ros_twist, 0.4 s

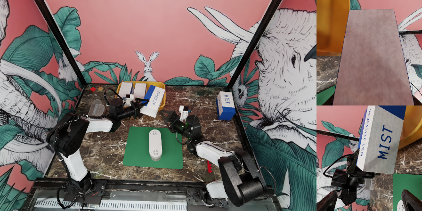R 334 -69 199, 60 78 -16, 7 -25 -97, 95. L 421 40 173, 57 -81 -15, 3 -16 99, 79. Camera -106 -73 878, 60 5 -80, 8 -100 0

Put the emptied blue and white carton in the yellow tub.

right_twist: {linear: {x: -0.118, y: -0.048, z: -0.034}, angular: {x: -0.45, y: -0.11, z: -0.12}}
right_gripper: {position: 0.095}
left_twist: {linear: {x: 0.062, y: -0.002, z: 0.005}, angular: {x: 0.42, y: -0.07, z: 0.03}}
left_gripper: {position: 0.075}
